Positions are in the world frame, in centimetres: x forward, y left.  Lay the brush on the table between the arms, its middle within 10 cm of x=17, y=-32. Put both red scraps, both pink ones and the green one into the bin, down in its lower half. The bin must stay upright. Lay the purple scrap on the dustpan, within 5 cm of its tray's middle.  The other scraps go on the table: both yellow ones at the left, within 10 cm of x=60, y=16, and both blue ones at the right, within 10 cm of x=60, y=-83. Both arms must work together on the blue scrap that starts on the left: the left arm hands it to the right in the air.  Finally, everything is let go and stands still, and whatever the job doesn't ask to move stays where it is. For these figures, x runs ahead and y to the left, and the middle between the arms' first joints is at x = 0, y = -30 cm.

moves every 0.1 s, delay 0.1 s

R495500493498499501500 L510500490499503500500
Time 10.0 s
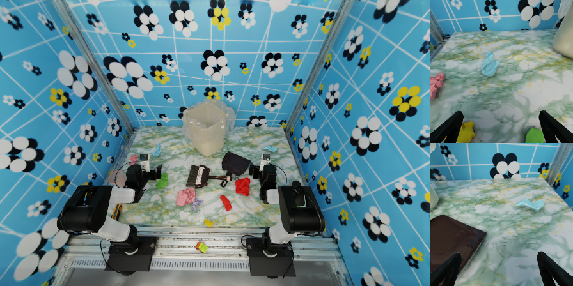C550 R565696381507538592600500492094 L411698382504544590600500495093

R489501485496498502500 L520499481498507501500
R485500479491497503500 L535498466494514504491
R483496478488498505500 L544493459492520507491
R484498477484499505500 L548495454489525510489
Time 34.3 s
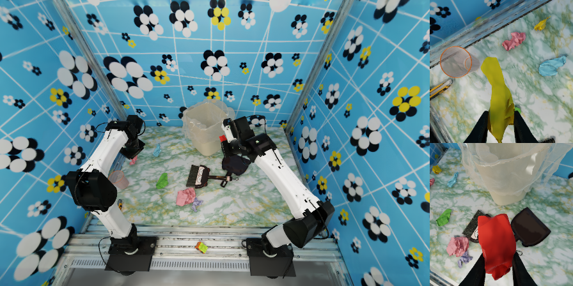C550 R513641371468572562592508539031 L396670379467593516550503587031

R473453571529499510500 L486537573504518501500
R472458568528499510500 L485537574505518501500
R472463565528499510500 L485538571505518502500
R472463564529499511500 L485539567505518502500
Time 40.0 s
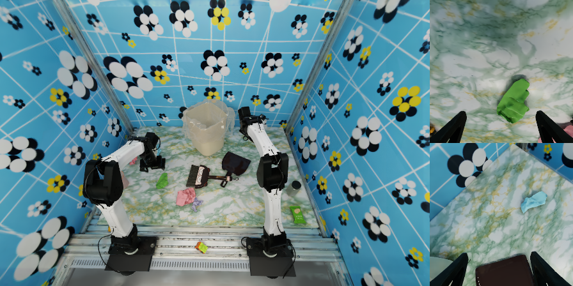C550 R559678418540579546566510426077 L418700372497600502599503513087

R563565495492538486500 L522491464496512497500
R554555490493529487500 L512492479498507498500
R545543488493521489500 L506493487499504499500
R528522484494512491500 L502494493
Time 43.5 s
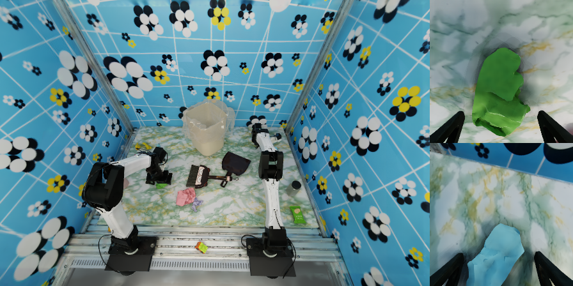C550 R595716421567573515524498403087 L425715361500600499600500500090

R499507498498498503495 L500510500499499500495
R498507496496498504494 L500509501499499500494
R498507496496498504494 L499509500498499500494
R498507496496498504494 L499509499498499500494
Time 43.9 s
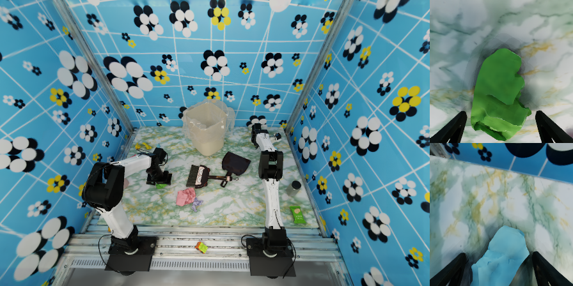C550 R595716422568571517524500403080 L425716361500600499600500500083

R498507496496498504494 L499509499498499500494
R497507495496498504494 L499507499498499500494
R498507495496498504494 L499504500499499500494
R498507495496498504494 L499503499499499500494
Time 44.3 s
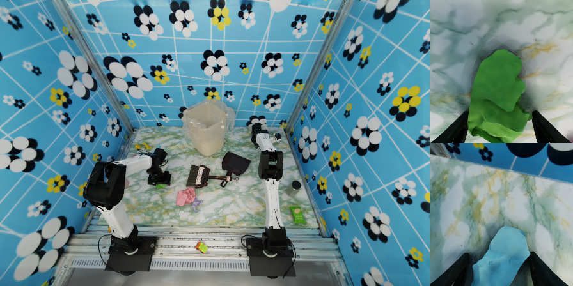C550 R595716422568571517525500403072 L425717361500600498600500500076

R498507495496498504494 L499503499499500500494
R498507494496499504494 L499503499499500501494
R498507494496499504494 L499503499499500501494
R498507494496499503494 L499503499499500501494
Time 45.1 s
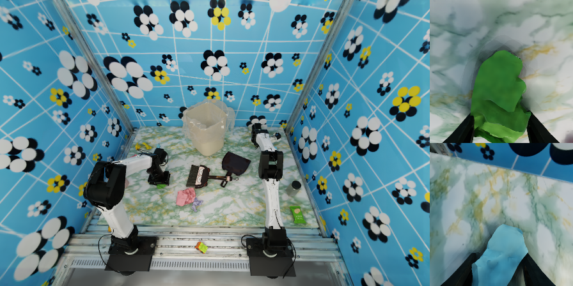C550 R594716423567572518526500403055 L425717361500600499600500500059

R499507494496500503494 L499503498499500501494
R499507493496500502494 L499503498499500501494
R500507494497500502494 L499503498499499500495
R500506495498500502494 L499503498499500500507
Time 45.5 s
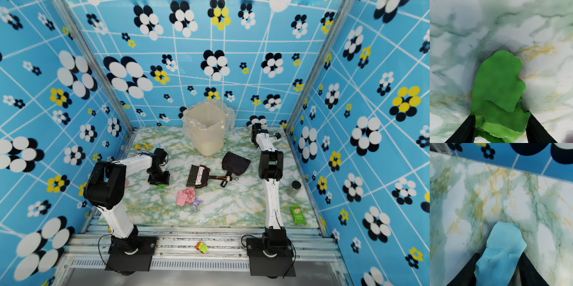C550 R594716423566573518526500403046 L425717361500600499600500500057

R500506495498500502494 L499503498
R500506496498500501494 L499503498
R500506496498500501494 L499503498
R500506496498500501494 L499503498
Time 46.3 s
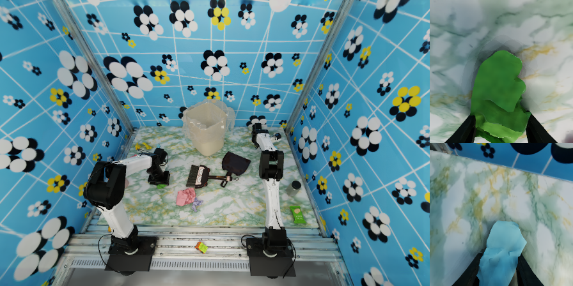C550 R594716422566573518527500404040 L425717361500600499600500500057

R492482493 L499477497
R494482496 L500478500
R497483500 L501481503
R498483503503501499500 L501481505503500500500
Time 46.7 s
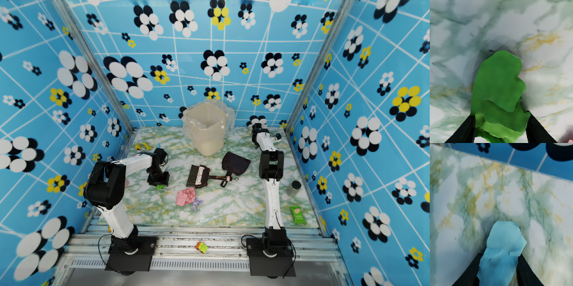C550 R593716420564575514527495404040 L425716359499600495600501500057

R497483504504501499500 L501481507504500499500
R497483505504501498500 L501481508505500499500
R499484506505501498500 L501484507505500499500
R500484508506501498500 L501490504
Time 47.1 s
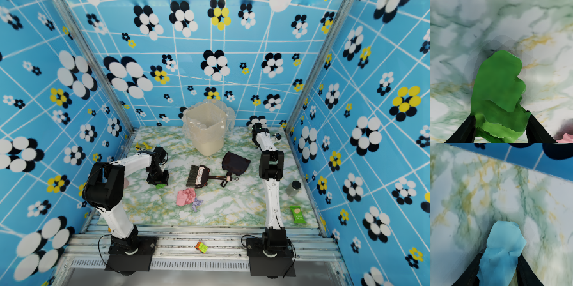C550 R593716418563577511526492404040 L425713360500600496600500500057

R501484510507501497500 L500496501
R501485510507500497500
R501485509506500497500
R502486508506500497500
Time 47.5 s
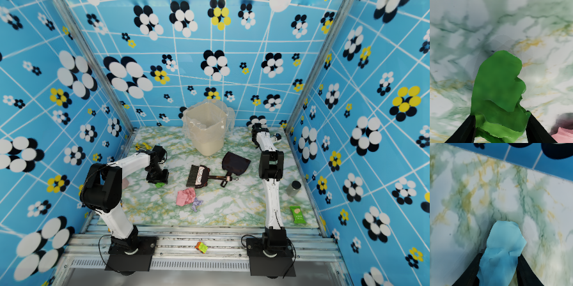C550 R592715418563577512526493404040 L425711360500600498600500500057

R503487506505501497500
R504488505504501498500
R503493502
R502498501
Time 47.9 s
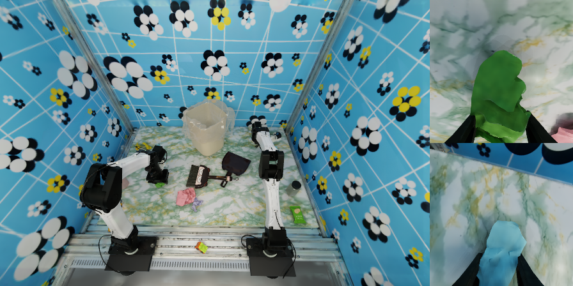C550 R593713420564575515526497403040 L425711360500600498600500500057

R502499501
hold
hold
R501502499
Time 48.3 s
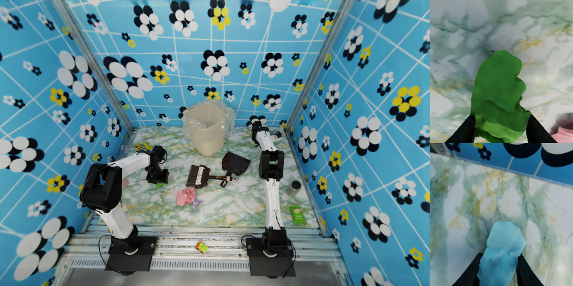C550 R593712420565574515526498403040 L425711360500600498600500500057

R501503498
R500503498
R498494498498497501500 L502487501
R496485497498494502500 L502473500501501500500
R501475502497486505500 L509449506507504499500
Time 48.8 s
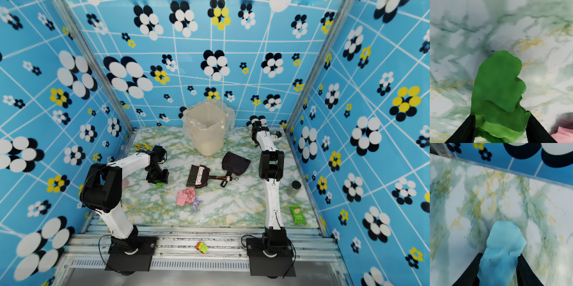C550 R593711420565574516526498403040 L425711360500600498600500500057

R505468507495479508500 L515432509512506498500
R514474519496472510500 L524425513518510496500
R524485524496468510500 L528427515521512495500
R528495530497465508500 L530432517523513495500
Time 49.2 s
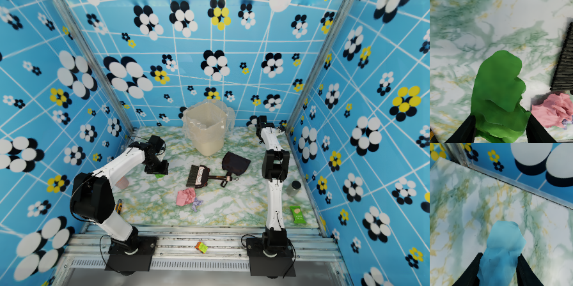C550 R596701422558578524542497409040 L430689366505599515600496494057

R526498534500461506500 L531433521524513495500
R520498539504459503500 L533431525526512494500
R516503541505457500500 L534429528528512493500
R510514539507459497500 L535426531530511492500
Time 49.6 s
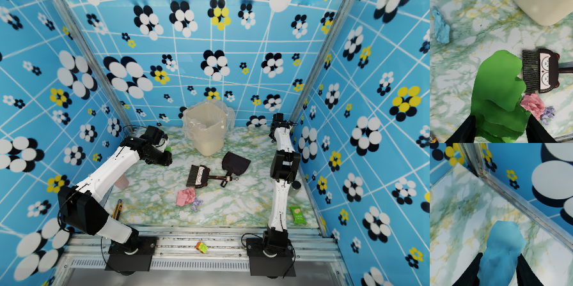C550 R608699427548581535563497422040 L439671370513593534598493482057

R505525535507460496500 L536423533532511492500
R499535529505469497500 L538420537533511491500
R496530528506477498500 L539419539534510490500
R495526528507485499500 L540425546534509490500
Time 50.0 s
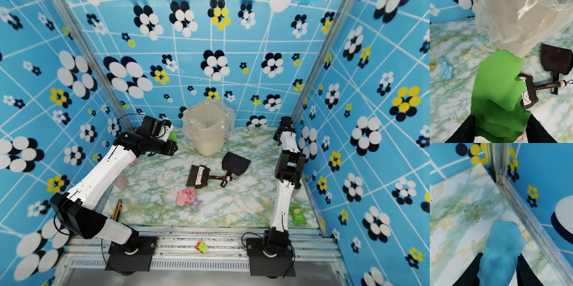C550 R614704434536578552584497447040 L450649378526578557594492468057

R495536522504489501500 L543434552533508490500
R495541516501492502500 L542451556530506491500
R495537514501493503500 L540464557527505492500
R496528514502494503500 L537470556526504492500
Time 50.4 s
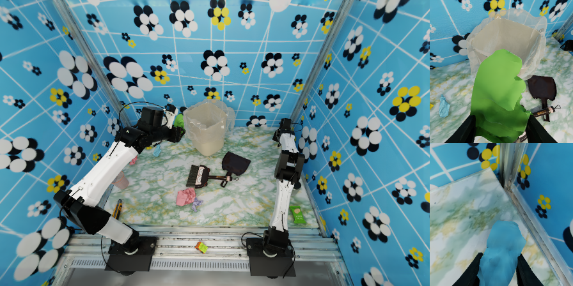C550 R614709438534576556588496452040 L461633390537558572591493459057

R497522515503494502500 L536468556528503491500
R497519514503495502500 L536468556529503490500
R497520511502495502500 L536468556530503490500
R496521509502495503533 L535470555528502491500
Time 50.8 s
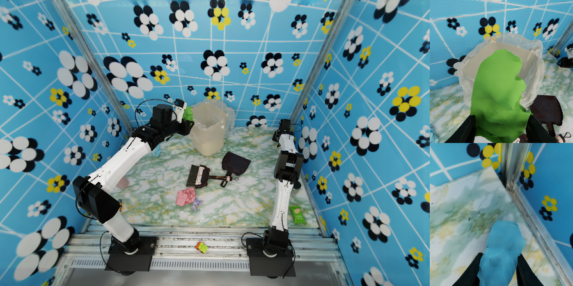C550 R614710439533575557588496453040 L470633405542544579590495456057

R496521508501495503533 L534470554527502491500
R496521508501495503519 L533473551524502492500
R496521507501495503500 L531478549521501493500
R496519505501496503500 L527489542514501496500
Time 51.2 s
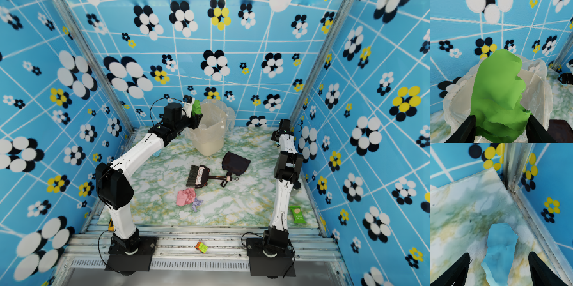C550 R614710440533575558588497453072 L478634418545531584589497454057

R497512503500497502500 L524499536507501499500
R499505502 L520509529500501502500
R499502500 L518517525494501505500
L515526519491501506500
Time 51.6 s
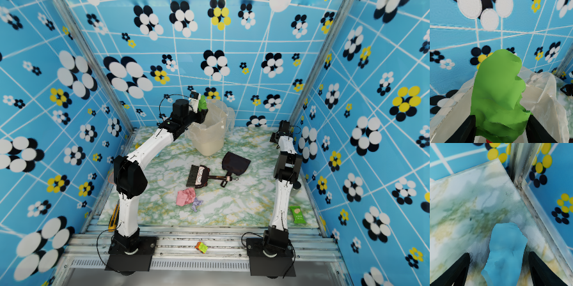C550 R613715441529576559590499456072 L485635430546526585588498453057

L513533514490501507500
L509530508492501506500
L508520504495501504500
L507509502499501502530
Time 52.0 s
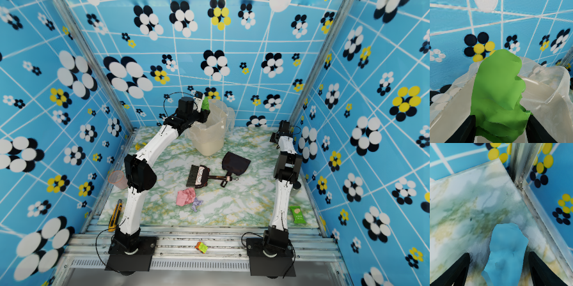C550 R613716442529576559590499457072 L487643435544538582588498453057

L507500503502501500530
L507498504504501499518
L507497504504501499500
L507497505504501499500
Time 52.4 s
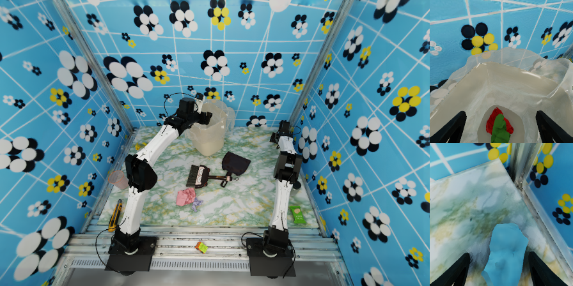C550 R613716442529576559590499457072 L487645434543541580588498453086

L506497505504500499500
L503497504503500499500
L501496503
L499495502
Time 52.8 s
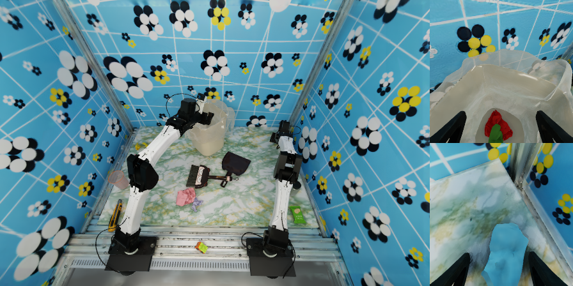C550 R613716442529576559590499457072 L489645435544539581588498452086

L498497501
L498499501
hold
hold
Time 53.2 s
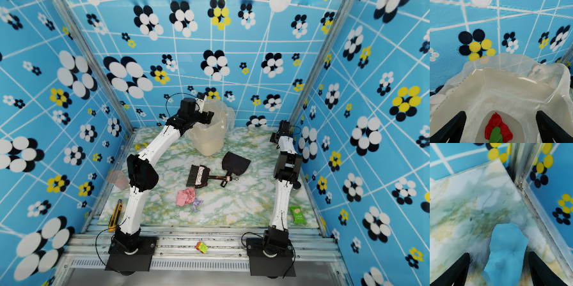C550 R613716442529576559590499457072 L489644436545537581588499452086

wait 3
R498486494 L495494493
R495472489 L492487486
R488456476502500501500 L481477473
R482443466505501503500 L470461461
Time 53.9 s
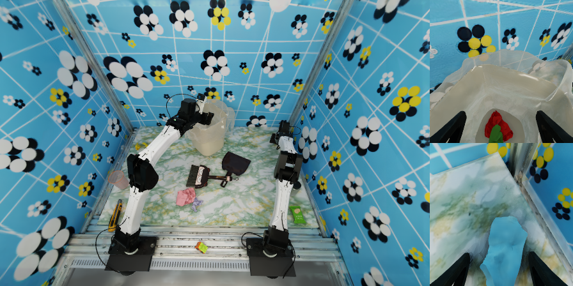C550 R612716438528578557590499457072 L489647435544540580588499453086

R472438464513501507500 L456448455502498499500
R465436473521501510500 L446443456503496499500
R454446476527501517500 L437459461498494501495
R444456478530501523500 L435482464491492504495
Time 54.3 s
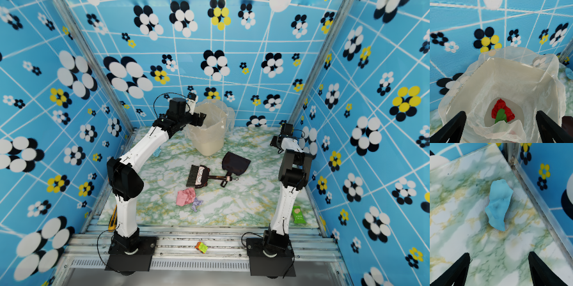C550 R604704421523578558589507455072 L476635423541540582590499456086

R436460476531499529500 L436508469484492507494
R432457477532498532500 L437527470478492508495
R431451477531495534505 L440542475476491509494
R430448477531493535505 L442549478475491508495
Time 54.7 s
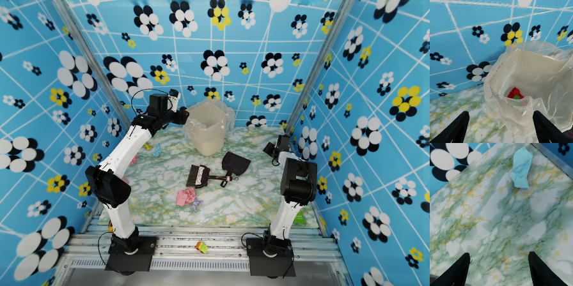C550 R585700406505569572582539457073 L456633418530550582594500466078

R429448475528490536500 L448554482475492507494
R428451471525488536500 L452556487476492506500
R427452468521485536500 L456562492476493505494
R426453466518482536500 L460571497474493505500
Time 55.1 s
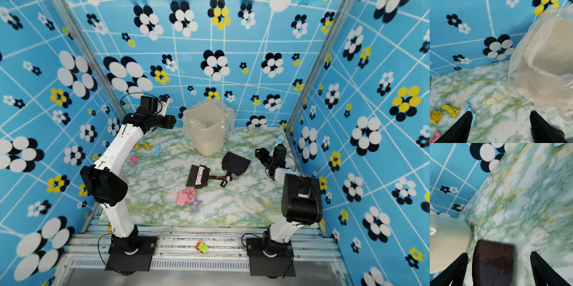C550 R564692394480551584565571472077 L439644417518565574597501476071

R427453463515478535500 L462575500473493504494
R427455460512476535500 L462570500474494503500
R427456457509472533505 L462562499476494502495
R426457454507470532505 L462557498477494501500
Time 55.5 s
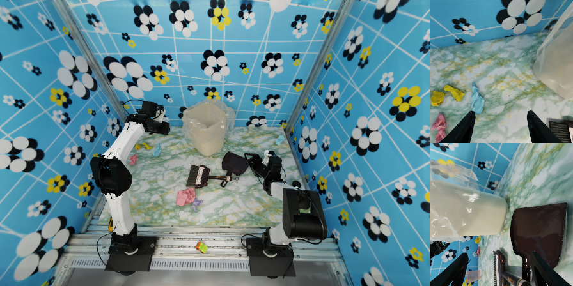C550 R542684381451531581540591489078 L426666421508581558599501484064

R427458452504466529500 L463558497476494501495
R428459449501464527500 L464561496475494500500
R430460447500463522500 L466561493476494499494
R432463445499463518500 L467560489478494499500
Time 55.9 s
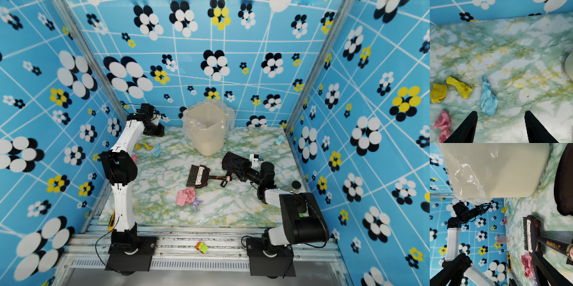C550 R519676367421513561514599496081 L414682427502590544600502492058

R444470453500470512500 L474549485482495498500
R457476462501477507500 L481537486487496498500
R476482479502486504500 L491521486491498498500
R488484490504493503500 L497511488493499498500
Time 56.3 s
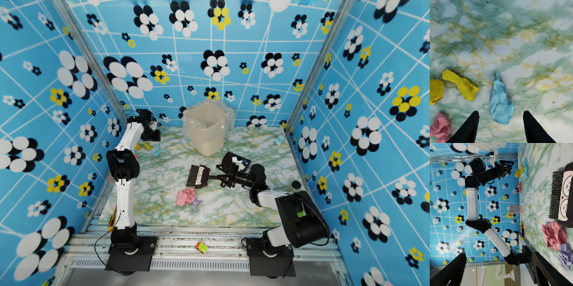C550 R502670353406505534503600494081 L405696427499594533600501498055

R496486499504497502500 L501508488494500498500
R497487501505498502500 L501508488494500498500
R497487501505498502500 L501508488494500498500
R497487501505498502500 L501508488494500498500
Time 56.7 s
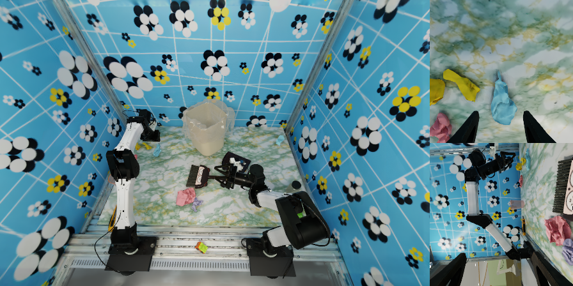C550 R501669351405504531503600493081 L404696427499595533600501498055

R497488502505499502500 L501508488494500498500
R498491501504499501500 L500508489495500499500
R499496500 L499507491496500499500
L499504494497500500500
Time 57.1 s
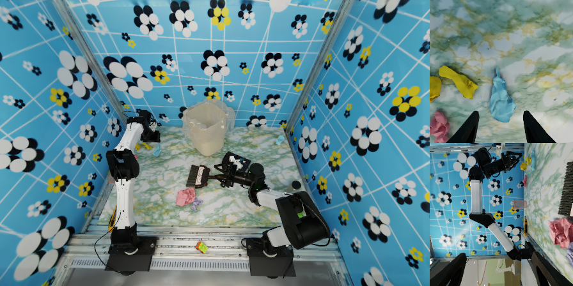C550 R500666352405502530501600497081 L405698425501596529600500498055

L499498498
L500496501
L500495502
L500495502
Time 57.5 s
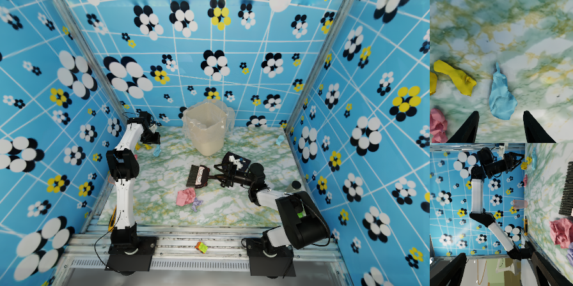C550 R500666351404502529501600498081 L404700424501596526600500498055

L500496502
L500496502
L500496502
L500496502
L500496502
L500496502
L500496502
L500496502
L500497502
L501498501
hold
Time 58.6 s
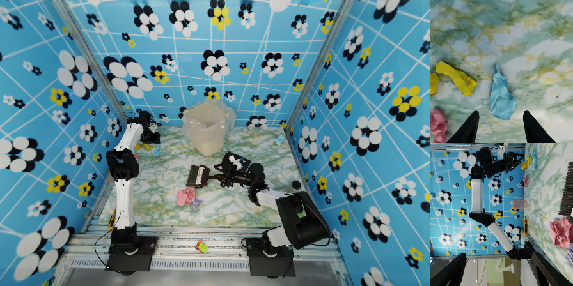C550 R500666351404502529501600498081 L404699424501596528600500498055

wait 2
L499514505499497500500
L498526511499494499500
L498540515499494499500
L497555516498495500500
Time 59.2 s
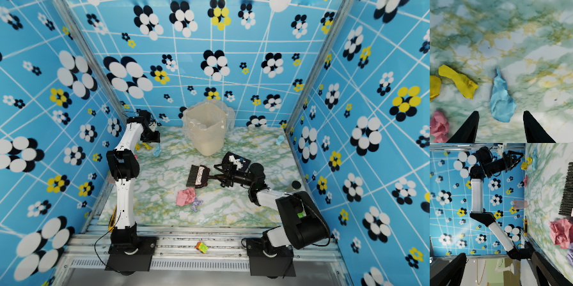C550 R500666351404502529501600498081 L404699427501595530600499499055

L497554512497496500500
L498545511498497500500
L498531510
L498522510
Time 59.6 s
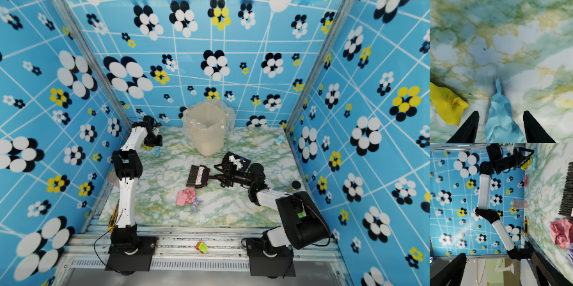C550 R500666351404502529501600498081 L404712429501596526600499501055

L498518506
L499520501
L499520498499498500495
L499519496498498500495
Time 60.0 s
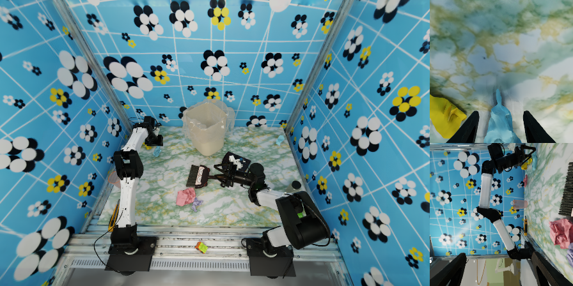C550 R500666351404502529501600498081 L404713431501596529600499501055

L499509499500498500494
L499501501501498500494
L499502500500498500494
L500502499500498500494
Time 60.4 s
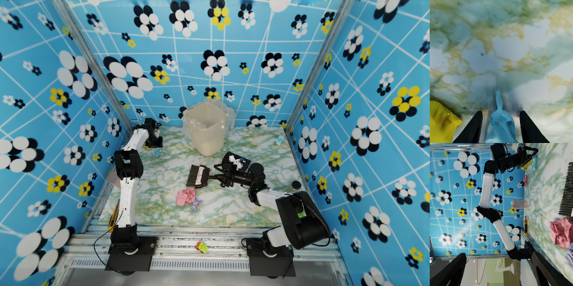C550 R500666351404502529501600498081 L404717431500596528600499502046

L501502499500498500494
L500502499500498500494
L500502498499498500494
L499502498499498500494
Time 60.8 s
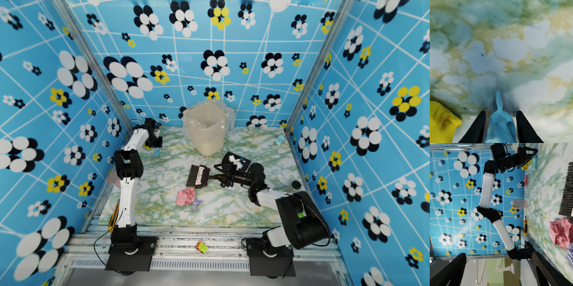C550 R500666351404502529501600498081 L404717431500596528600499502037

L500502498499499500494
L499502498499499500494
L500502498499500500494
L500502498499500500494
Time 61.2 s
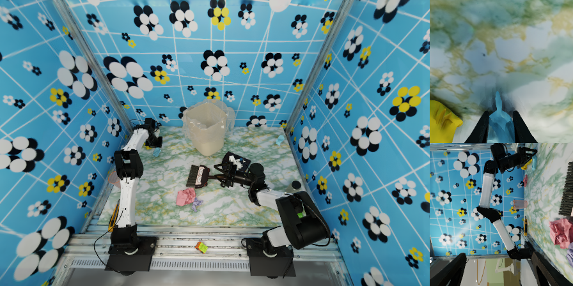C550 R500666351404502529501600498081 L404717431499596528600500503029

L501502498499500500494
L501502498499500500494
L501502498499500499494
L500502498499500499494
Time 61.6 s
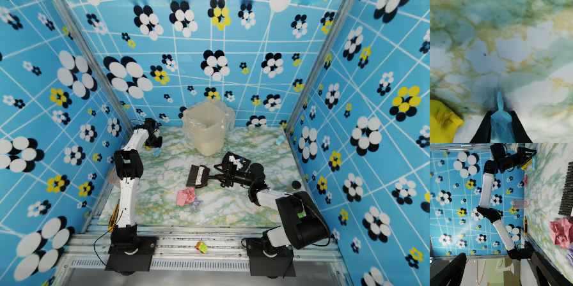C550 R500666351404502529501600498081 L403717431499596528600500504023

L500502498499500500495
L501501498499500500495
L501489496499500500507
L500476494
L500476494
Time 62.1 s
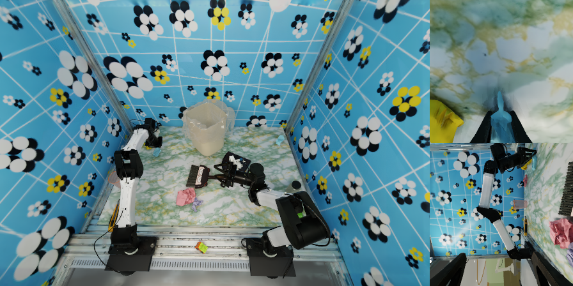C550 R500666351404502529501600498081 L403717431499596528600500504023

L500477497
L500478503504500500500
L500478506505500500500
L500478507505500500500
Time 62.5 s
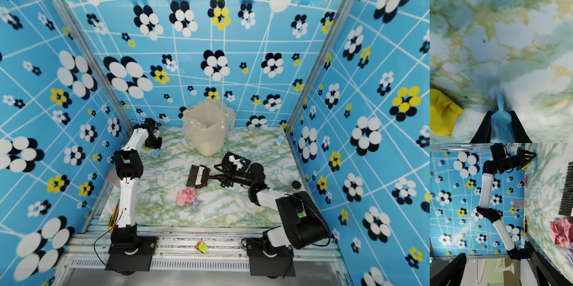C550 R500666351404502529501600498081 L404716428499597523600500504023

L500480507505500500500
L499483507505500500500
L500486505504500500500
L500491504
